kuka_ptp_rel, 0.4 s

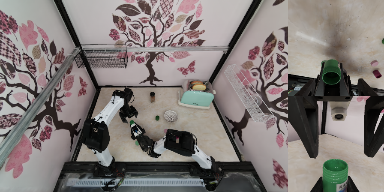R joints 73 132 60 75 42 -11, 265 163 106, 86 50 2, 49 -85 17, 32. L joints -16 99 87 -79 14 -47, 282 171 157, -8 -21 -97, 50 -85 15, 64. Camera -124 72 885, 65 1 -76, 0 -100 -2

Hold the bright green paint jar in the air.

R: PTP_REL {A1 -3.79, A2 -1.30, A3 -4.70, A4 3.47, A5 1.52, A6 -0.02}
R: GRIP(18.4)
L: PTP_REL {A1 -1.18, A2 -2.23, A3 -0.07, A4 -1.35, A5 -1.33, A6 -4.82}
L: GRIP(64.6)
